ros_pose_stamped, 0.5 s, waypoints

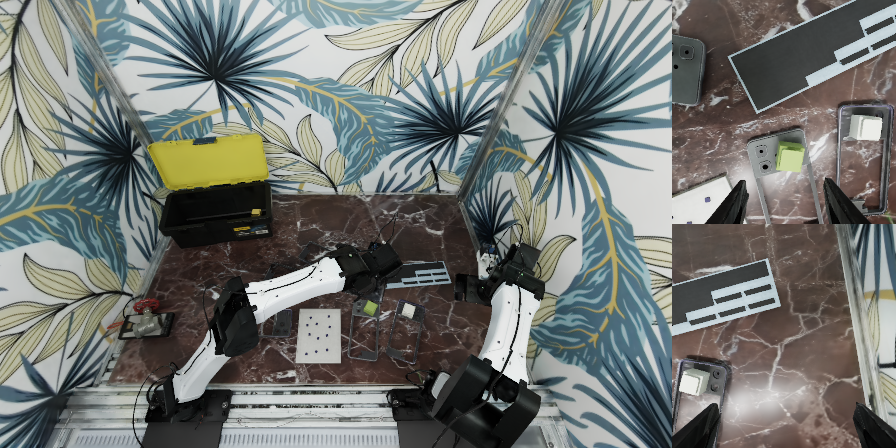R 235 -433 154, 41 -8 -91, -18 -98 0, 93. L 265 -157 114, 29 -22 -93, -34 -93 12, 55. Camera -110 -61 878, 62 -1 -78, -1 -100 0
right_pose: {position: {x: 0.2354, y: -0.4329, z: 0.1541}, orientation: {x: 0.973, y: -0.087, z: 0.212, w: 0.021}}
right_gripper: {position: 0.0930}
left_pose: {position: {x: 0.2646, y: -0.1571, z: 0.1140}, orientation: {x: 0.969, y: -0.162, z: 0.164, w: 0.087}}
left_gripper: {position: 0.0552}

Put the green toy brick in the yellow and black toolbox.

right_pose: {position: {x: 0.2355, y: -0.4330, z: 0.1541}, orientation: {x: 0.973, y: -0.087, z: 0.212, w: 0.022}}
left_pose: {position: {x: 0.2474, y: -0.1683, z: 0.0592}, orientation: {x: 0.960, y: -0.252, z: 0.121, w: 0.027}}
left_gripper: {position: 0.0581}
